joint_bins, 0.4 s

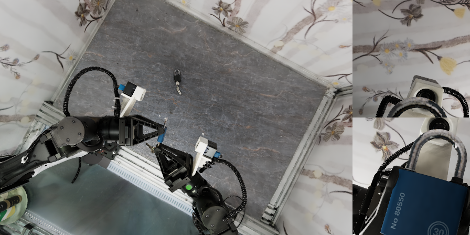R joints 57 61 52 22 -14 73, 167 35 427, 30 93 21, 39 8 -92, 17. L joints -34 52 59 -4 27 -86, 211 59 435, 46 -89 3, -13 -3 99, 37. Camera 234 31 920, 5 2 -100, 48 -87 1

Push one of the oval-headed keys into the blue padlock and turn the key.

126 129 145 95 127 120 0 128 128 129 126 127 127 67
